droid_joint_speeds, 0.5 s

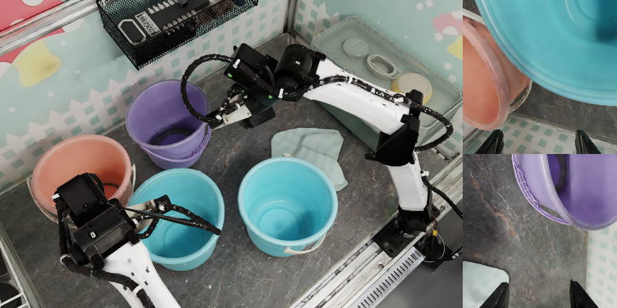R joints 32 120 134 -77 9 -56, 428 -69 244, 48 10 -87, 88 -11 47, 47. L joints 1 89 93 -68 4 99, 361 303 233, 45 -5 -89, -88 13 -45, 53. Camera 7 286 962, 41 -32 -86, -62 -79 0

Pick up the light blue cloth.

[-0.08, -0.11, -0.14, -0.14, 0.00, 0.46, 0.50, 0.14, 0.36, 0.35, 0.02, 0.09, 0.14, 0.38]
